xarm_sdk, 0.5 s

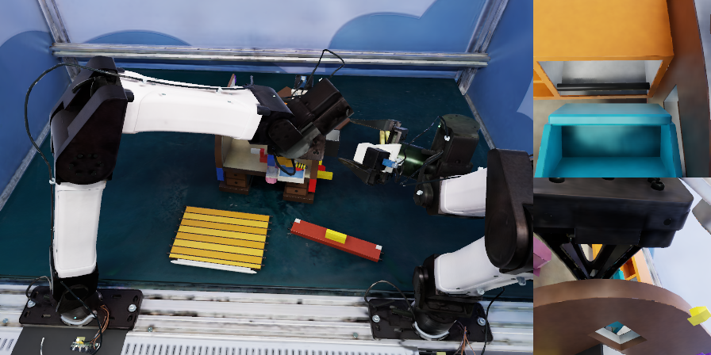R 276 -175 170, 50 86 -8, 51 -22 83, 72. L 304 -78 145, 73 -13 -67, -15 -99 2, 11. Camera -296 -34 686, 67 3 -74, 4 -100 0
right.set_servo_cartesian([275.8, -175.2, 169.8, 95.5, -33.7, 146.8])
right.set_gripper_position(635)
left.set_servo_cartesian([303.8, -78.5, 145.2, 178.0, -48.0, -7.4])
left.set_gripper_position(93)

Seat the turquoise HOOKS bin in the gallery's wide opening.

right.set_servo_cartesian([275.8, -175.2, 170.1, 95.5, -33.6, 146.8])
right.set_gripper_position(644)
left.set_servo_cartesian([311.0, -74.3, 143.9, 179.6, -48.9, -7.9])
left.set_gripper_position(0)
